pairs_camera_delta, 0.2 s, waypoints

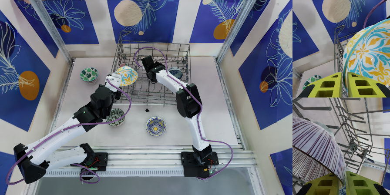R 100 -193 1058, 37 -34 86, 39 -79 -48, 6. L -153 -88 764, 10 -77 63, 94 28 20, 4. Camera 960, -1 -51 -86

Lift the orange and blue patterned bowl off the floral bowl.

R: position x=-2 y=+2 z=+1 rotation rx=+0.4 ry=+0.2 rz=-0.8 grip=-6 | L: position x=+0 y=+0 z=+0 grip=-4
